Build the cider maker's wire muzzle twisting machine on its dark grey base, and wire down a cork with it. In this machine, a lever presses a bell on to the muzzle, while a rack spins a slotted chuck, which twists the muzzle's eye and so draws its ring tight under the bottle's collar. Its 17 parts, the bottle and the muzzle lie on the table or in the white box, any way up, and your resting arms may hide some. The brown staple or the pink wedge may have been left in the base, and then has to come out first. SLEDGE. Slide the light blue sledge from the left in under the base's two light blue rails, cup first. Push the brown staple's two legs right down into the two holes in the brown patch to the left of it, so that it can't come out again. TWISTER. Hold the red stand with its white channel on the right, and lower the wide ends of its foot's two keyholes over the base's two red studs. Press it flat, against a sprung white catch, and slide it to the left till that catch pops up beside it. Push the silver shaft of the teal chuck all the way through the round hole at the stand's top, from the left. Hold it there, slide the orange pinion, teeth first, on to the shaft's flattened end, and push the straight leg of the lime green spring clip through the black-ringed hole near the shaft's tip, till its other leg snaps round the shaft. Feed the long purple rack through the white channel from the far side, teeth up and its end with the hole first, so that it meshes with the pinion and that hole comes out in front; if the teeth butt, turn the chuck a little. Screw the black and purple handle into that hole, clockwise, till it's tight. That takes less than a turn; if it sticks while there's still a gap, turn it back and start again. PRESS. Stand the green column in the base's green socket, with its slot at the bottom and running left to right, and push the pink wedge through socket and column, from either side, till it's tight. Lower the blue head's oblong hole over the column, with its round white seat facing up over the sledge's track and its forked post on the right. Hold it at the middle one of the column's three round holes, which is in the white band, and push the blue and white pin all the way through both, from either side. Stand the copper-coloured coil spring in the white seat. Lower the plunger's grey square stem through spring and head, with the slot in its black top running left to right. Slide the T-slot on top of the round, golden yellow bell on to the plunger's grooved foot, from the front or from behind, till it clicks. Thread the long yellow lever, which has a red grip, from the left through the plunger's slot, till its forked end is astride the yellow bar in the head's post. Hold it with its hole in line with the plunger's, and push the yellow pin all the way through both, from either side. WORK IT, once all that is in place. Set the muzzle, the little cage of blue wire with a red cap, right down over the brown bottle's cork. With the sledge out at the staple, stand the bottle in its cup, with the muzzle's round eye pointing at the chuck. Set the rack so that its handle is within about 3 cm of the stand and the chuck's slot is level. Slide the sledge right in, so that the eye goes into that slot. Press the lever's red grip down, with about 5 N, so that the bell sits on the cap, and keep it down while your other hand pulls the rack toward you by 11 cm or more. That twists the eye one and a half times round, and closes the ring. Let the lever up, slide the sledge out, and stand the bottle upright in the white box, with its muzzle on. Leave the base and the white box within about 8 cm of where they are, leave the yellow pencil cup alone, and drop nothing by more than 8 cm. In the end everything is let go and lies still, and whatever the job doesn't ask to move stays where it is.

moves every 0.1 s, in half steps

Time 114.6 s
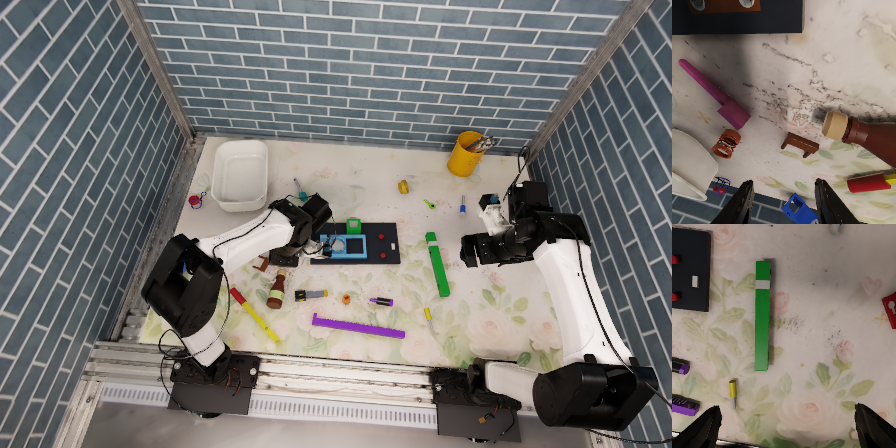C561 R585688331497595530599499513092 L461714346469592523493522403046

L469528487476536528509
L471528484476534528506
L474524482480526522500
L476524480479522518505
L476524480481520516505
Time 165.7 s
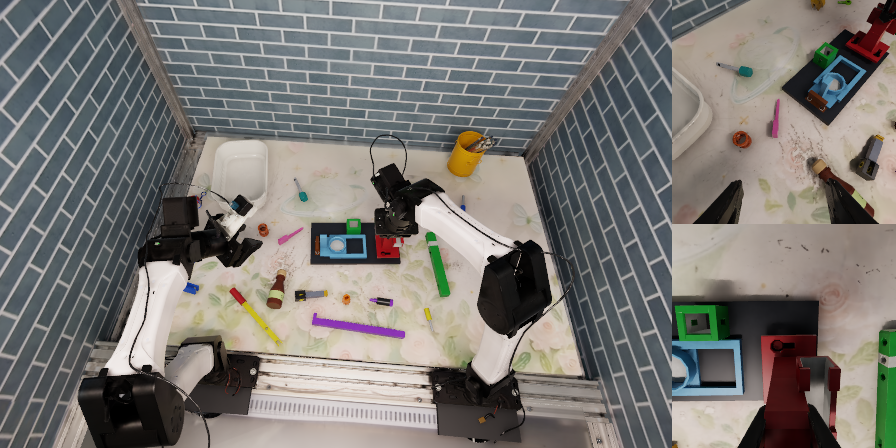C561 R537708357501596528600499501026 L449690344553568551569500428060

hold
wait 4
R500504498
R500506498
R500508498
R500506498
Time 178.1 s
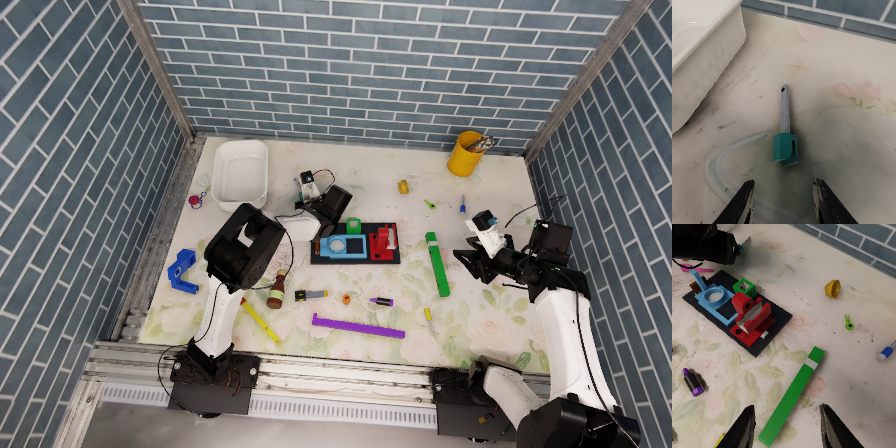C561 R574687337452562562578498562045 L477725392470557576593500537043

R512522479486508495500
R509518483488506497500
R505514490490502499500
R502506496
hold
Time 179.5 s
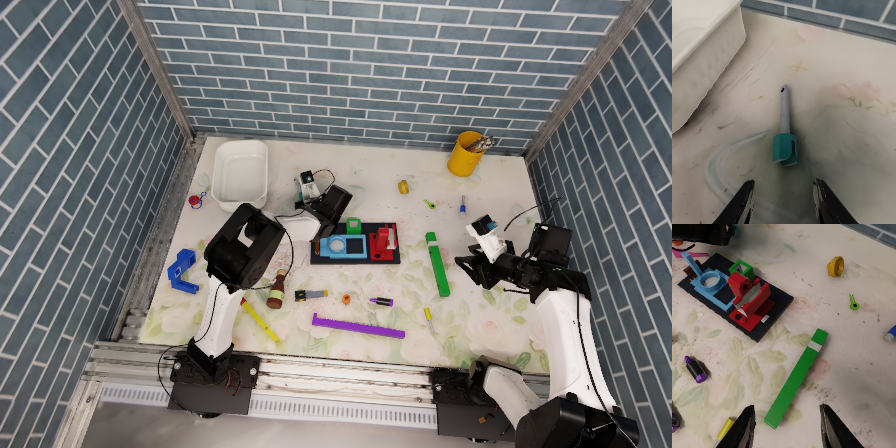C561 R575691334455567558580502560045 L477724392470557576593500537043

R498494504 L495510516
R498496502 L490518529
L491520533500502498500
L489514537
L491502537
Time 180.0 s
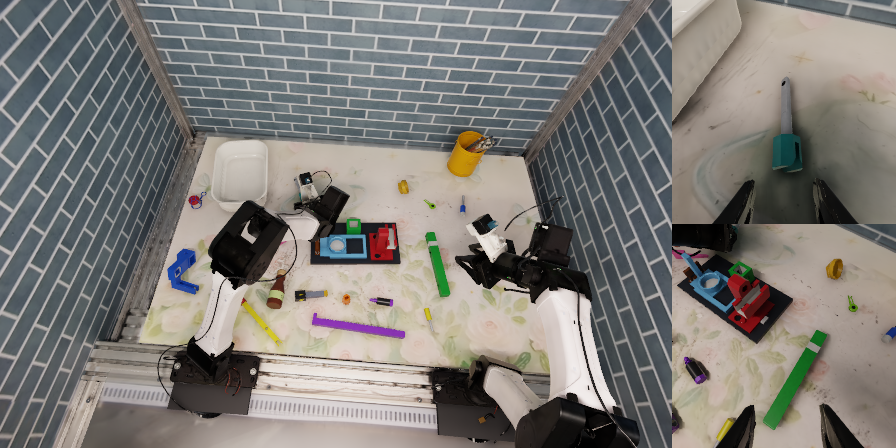C561 R575690334455567559580501560045 L475730395470559575593501536043

L497498534
L501496530
L498500526
L494500527502500500500
L492500527
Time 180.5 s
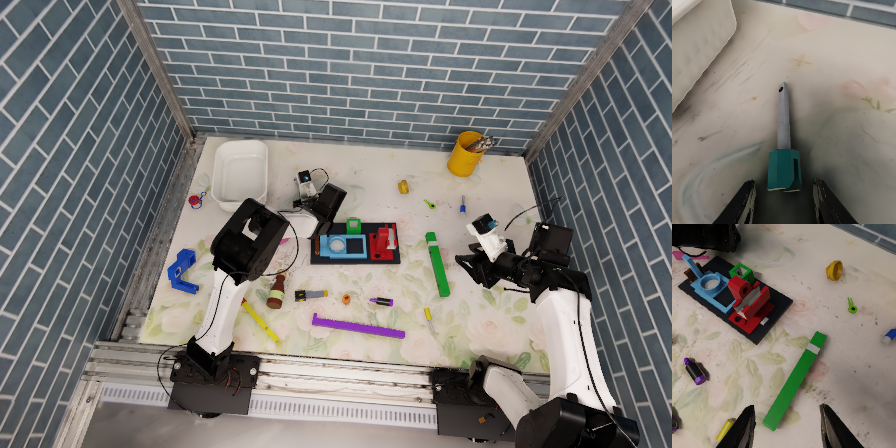C561 R575690334455567559580501560045 L475731398471559576593501536043

L492500525
L496496520
L497492516
L499490514502498498484
L499490514502498498484
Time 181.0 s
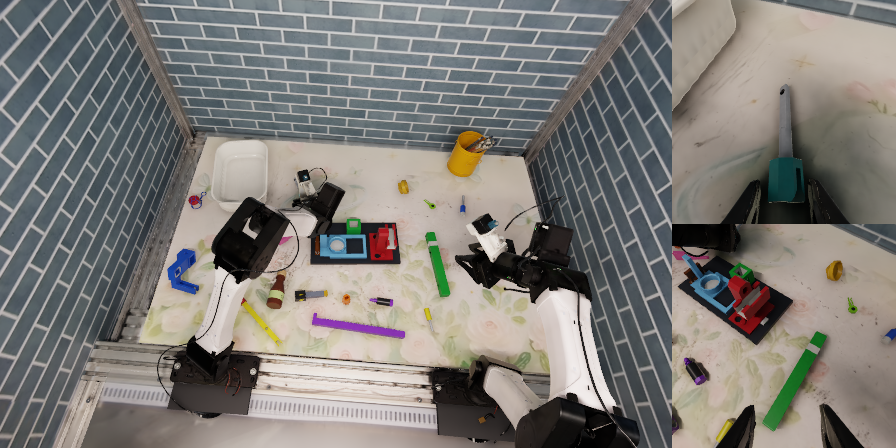C561 R575690334455567559580501560045 L474732399470558576593501536032

L499492514502498498492
L497496510
L495498506
L496500502
L498500500500500502485
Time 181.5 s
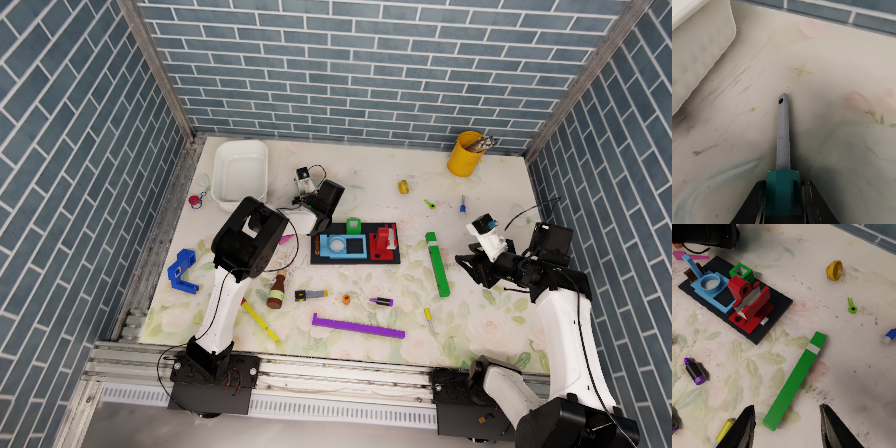C561 R575690334455567559580501560045 L474731401470558576593499537025

L500500500500500502485
L500502498500500500491
L500502498500500500491
L500502498500500500491
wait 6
L504474498498504504490
L508446497498506504490
L516418495507516509490
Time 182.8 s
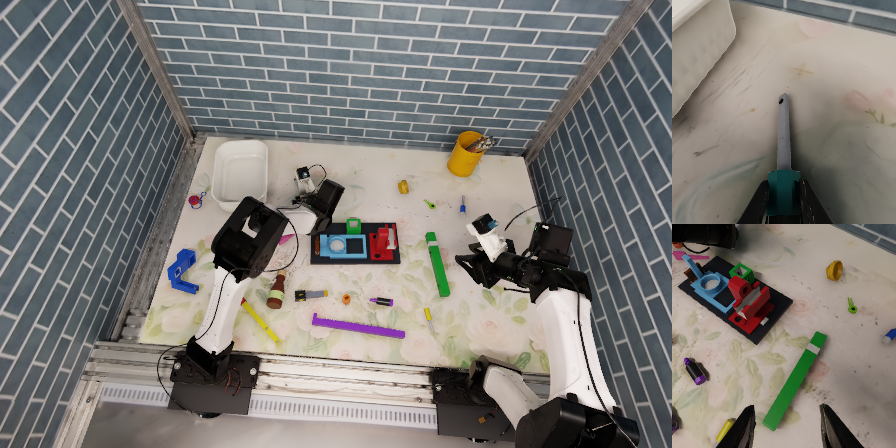C561 R575690334455567559580501560045 L474731400470558576593502536021

L522390494515526515490
L527376488524536518490
L539374485530544517490
L544384478532548519490
L546390476532550521490
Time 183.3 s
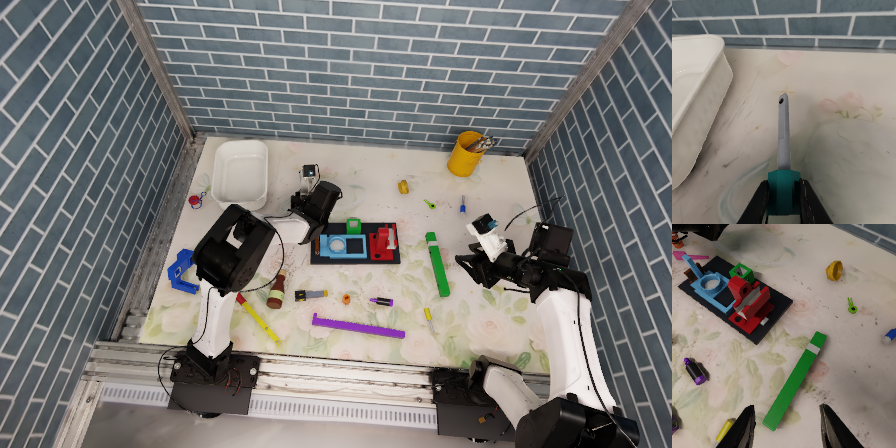C561 R575690334455567559580501560045 L476718395480550584598513516021

L544390476532550521490
L546384478534550519490
L546380478534550517490
L546382474534550517490
L546390472534550517490
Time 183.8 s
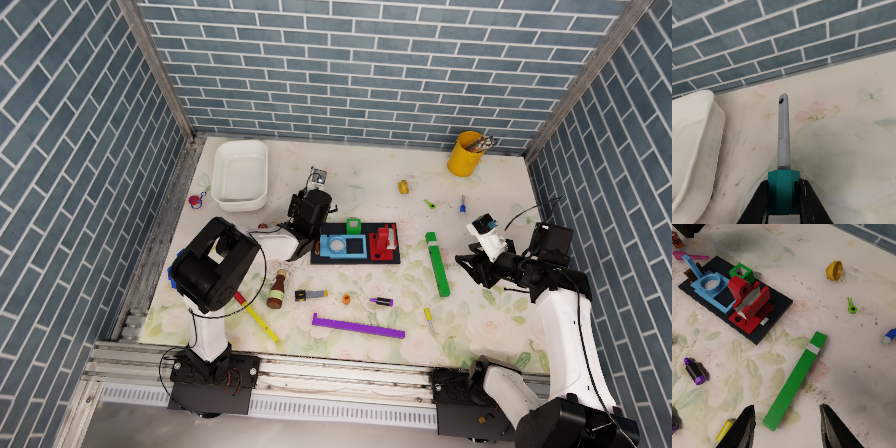C561 R575690334455567559580501560045 L480706390498539592596528490021

L546396470534552517490
L543406468534552517490
L541410468536552517490
L541416466536552517490
L543420466538552517490
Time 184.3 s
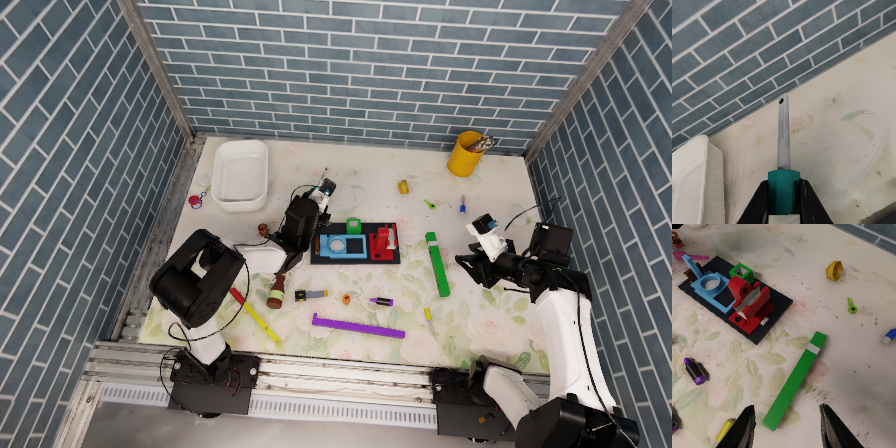C561 R575690334455567559580501560045 L485699383521530593584544467021

L545424462538552517490
L543430460538552517490
L539436460539552515490
L537440461539552515490
L535448459539552515490
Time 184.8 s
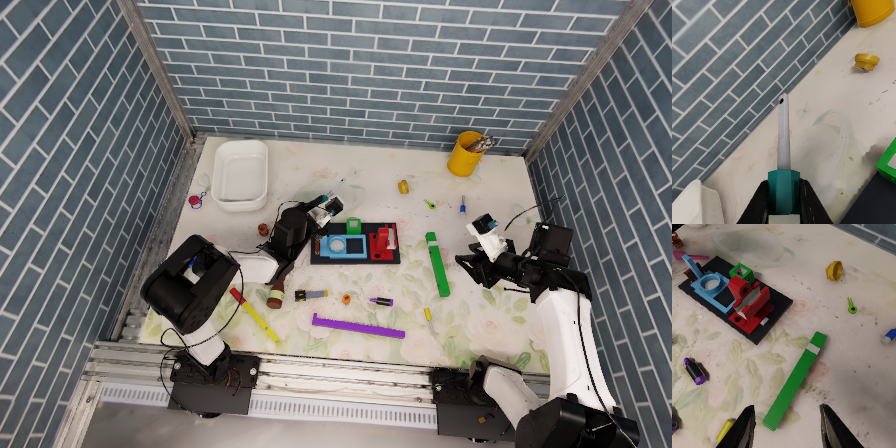C561 R575690334455567559580501560045 L491699377543525587564559451021

L537452459539554515490
L536460457541554514490
L536466455541554514490
L536480453540554517490
L536498453536554519490
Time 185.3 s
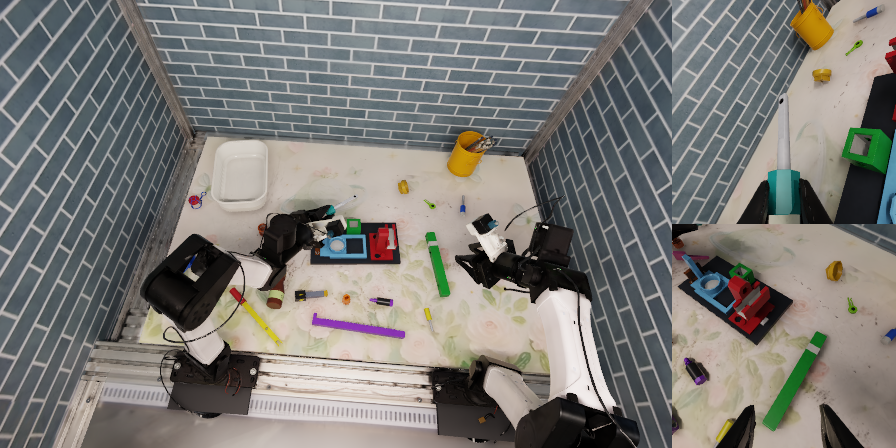C561 R575690334455567559580501560045 L496700370564521574539574445021

L534508453534552519490
L532512451534552519490
L530508453532550517490
L527504460529546514490
L521492470525534508490
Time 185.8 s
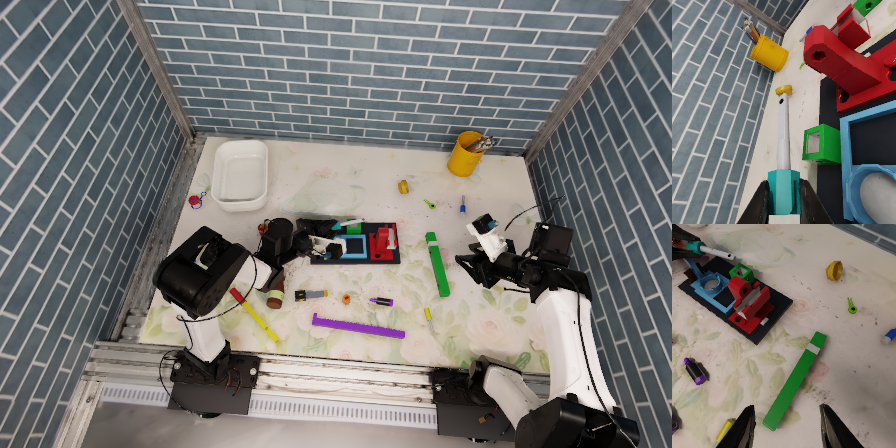C561 R575690334455567559580501560045 L500708363578524558514584447021

L520494472521530506490
L518502472517528509490
L516504477513524507490
L514508479509522507490
L512512481507520507490
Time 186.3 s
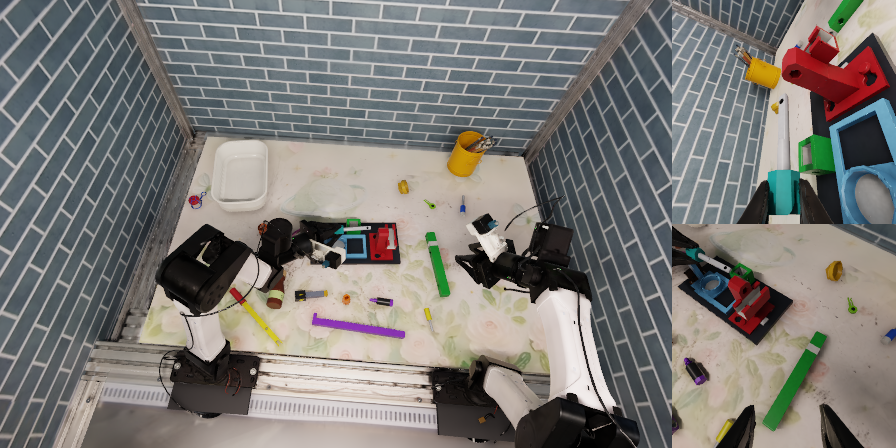C561 R575690334455567559580501560045 L502708360584523550504589454021

L511510487503516506490
L513508489500512504490
L517500492500508500490
L522490498
L520488500
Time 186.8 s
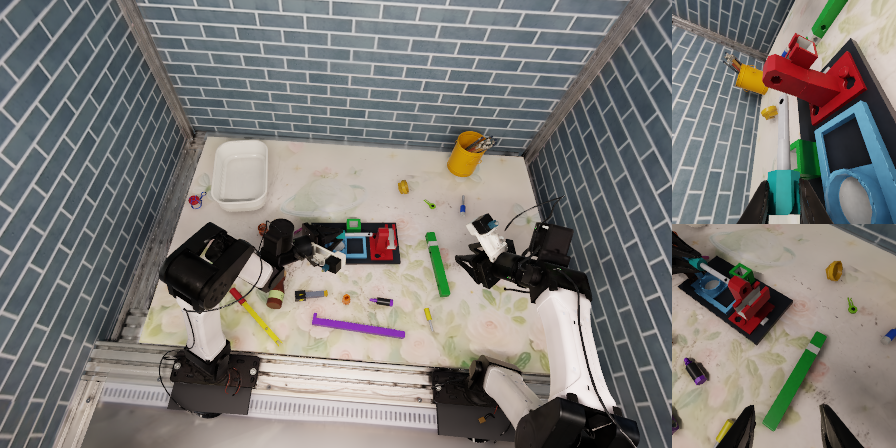C561 R575690334455567559580501560045 L504711359585526546499588452021

L516486503
L512482503
L510482503506502497490
L510480503506502497490
L510480503506502497490
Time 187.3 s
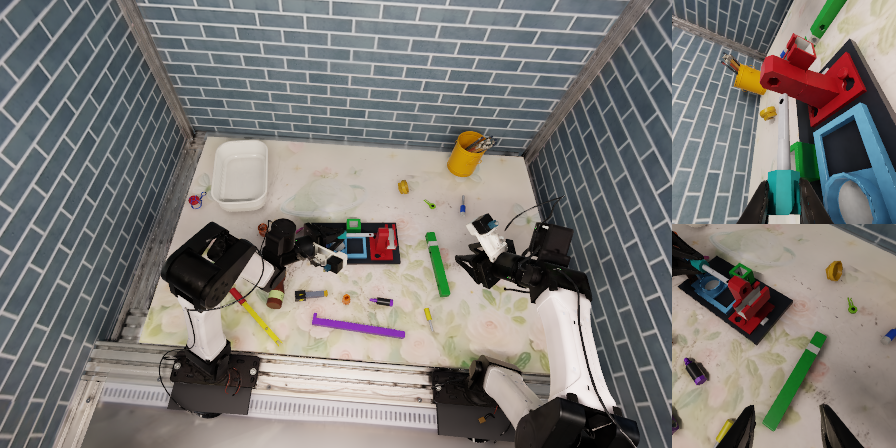C561 R575690334455567559580501560045 L505711359585526546499588452022

L508482501504502498490
L506484501
L504486500
L502488500
L500488500
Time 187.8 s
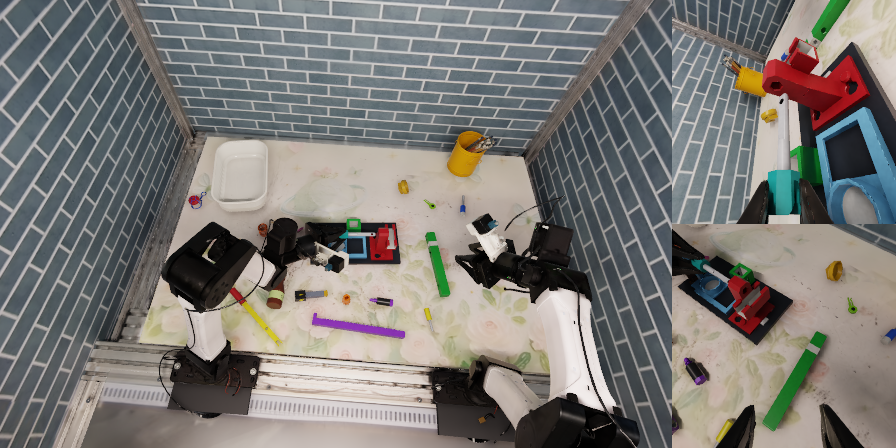C561 R575690334455567559580501560045 L506711359585526545498588453022

L500488500
L500490500
L500496500
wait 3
L502502498498500498490
L504500498496500496490
L506500497
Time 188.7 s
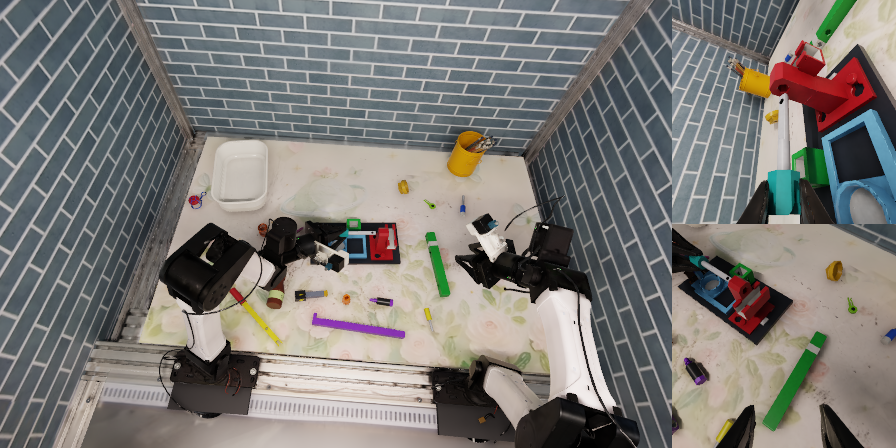C561 R575690334455567559580501560045 L506709359586524545499589454022

L510500497
L508500499
L506500501
hold
L500504502
L500504502
L500504502
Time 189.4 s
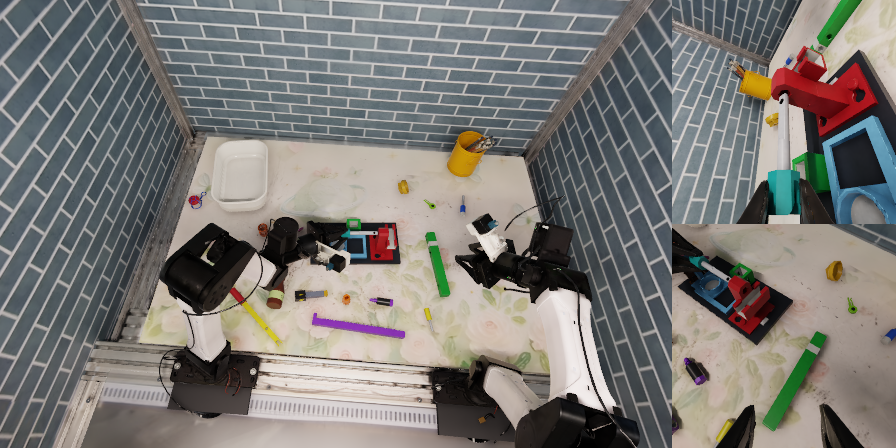C561 R575690334455567559580501560045 L507709358586524545500588453022

L500504500
L500504500
hold
L500504500
L500504500
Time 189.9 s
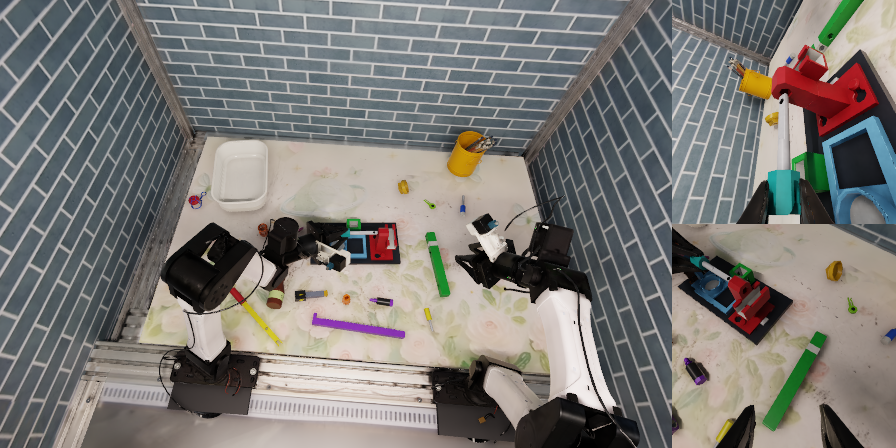C561 R575690334455567559580501560045 L507709359586524545501588452022

hold
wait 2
L502500498
L504502496
L506500497
L506500499
